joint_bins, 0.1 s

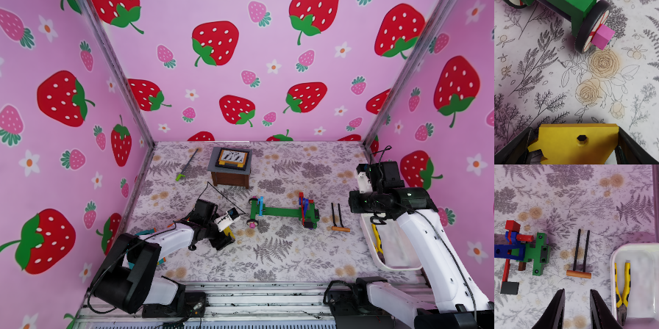R joints 3 62 66 -65 2 2, 260 -297 219, 50 -1 -87, -1 -100 0, 27. L joints -21 80 28 -8 21 34, 243 144 21, 27 -49 -82, -87 -49 1, 77. Camera -122 61 885, 64 0 -77, -1 -100 -1

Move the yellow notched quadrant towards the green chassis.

128 128 128 128 128 128 76 129 129 126 133 129 128 97
